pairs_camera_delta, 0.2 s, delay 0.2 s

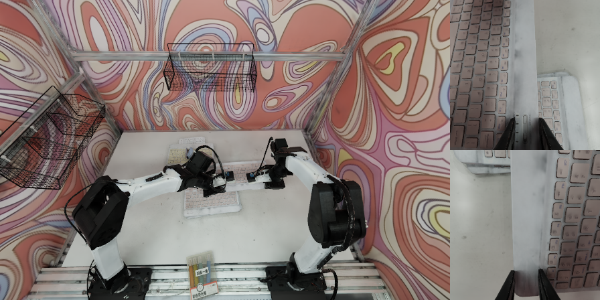R 183 152 799, -20 55 81, -9 -83 54, 26. L -9 163 785, 64 36 68, 9 84 -53, 26. Camera 797, 0 -63 -78

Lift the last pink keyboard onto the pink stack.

R: position x=-90 y=+45 z=-34 rotation rx=+0.7 ry=+0.4 rz=+1.2 grip=-7 | L: position x=-90 y=+40 z=-31 rotation rx=+0.2 ry=+1.4 rz=-0.2 grip=-7
